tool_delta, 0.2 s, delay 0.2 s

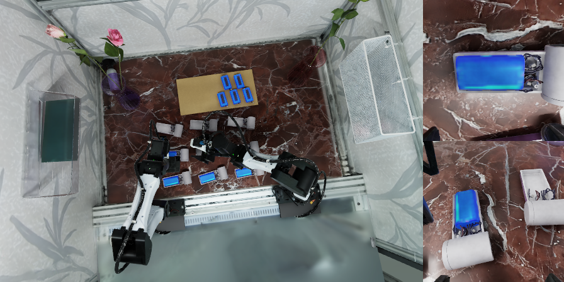R -72 1036 137, -85 50 13, 19 6 98, 77. L -198 1033 70, 0 99 15, 100 0 1, 85. Camera 1103, 0 99 16, 100 0 0

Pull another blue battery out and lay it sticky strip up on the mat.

R502476517513510488501 L500500500500500500501
